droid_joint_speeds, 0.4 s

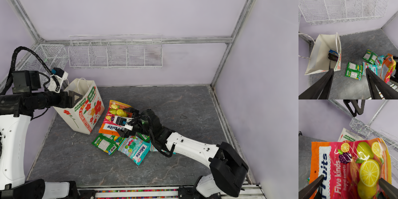R joints 49 85 54 20 -13 -34, 283 74 263, 46 87 -18, 80 -32 51, 90. L joints 4 79 104 -69 22 11, 335 268 378, 69 -32 -65, -32 -94 12, 74. Camera -112 -59 881, 64 -1 -77, -2 -100 0

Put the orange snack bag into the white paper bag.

[0.05, -0.08, -0.11, 0.21, -0.04, -0.08, 0.14, -0.70, -0.42, -0.22, -0.05, 0.08, -0.33, 0.24]
